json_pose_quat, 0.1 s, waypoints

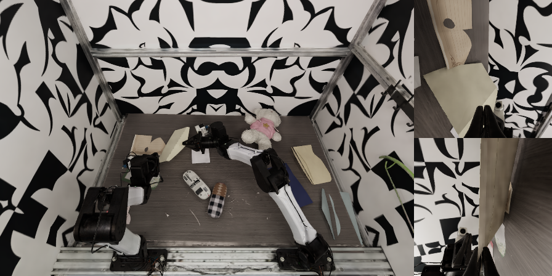R 480 162 95, 9 97 -22, -4 -22 -98, 1. L 403 291 110, 93 -9 -36, 36 -4 93, 0. Camera -123 66 904, 62 -1 -78, 0 -100 1
{"right": {"position": [0.480, 0.162, 0.095], "rotation": [0.624, -0.780, 0.043, -0.023], "gripper": 0.001}, "left": {"position": [0.403, 0.291, 0.110], "rotation": [0.418, 0.612, 0.552, 0.383], "gripper": 0.000}}

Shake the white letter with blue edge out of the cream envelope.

{"right": {"position": [0.480, 0.161, 0.093], "rotation": [0.624, -0.780, 0.041, -0.023], "gripper": 0.000}, "left": {"rotation": [0.418, 0.612, 0.551, 0.382]}}
